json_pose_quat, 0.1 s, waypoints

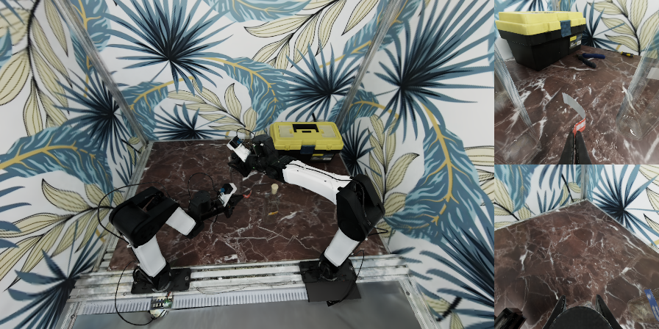R 377 34 222, 46 75 -47, 85 -52 0, 27. L 279 9 101, 47 -86 -20, -87 -49 3, 2. Camera -118 2 813, 63 -3 -78, -5 -100 0
{"right": {"position": [0.377, 0.034, 0.222], "rotation": [0.252, -0.747, -0.419, -0.451], "gripper": 0.027}, "left": {"position": [0.279, 0.009, 0.101], "rotation": [0.330, 0.673, -0.385, 0.539], "gripper": 0.002}}

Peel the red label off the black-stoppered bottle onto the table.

{"right": {"rotation": [0.251, -0.750, -0.420, -0.445], "gripper": 0.000}, "left": {"position": [0.268, 0.009, 0.109], "rotation": [0.337, 0.654, -0.399, 0.547], "gripper": 0.000}}
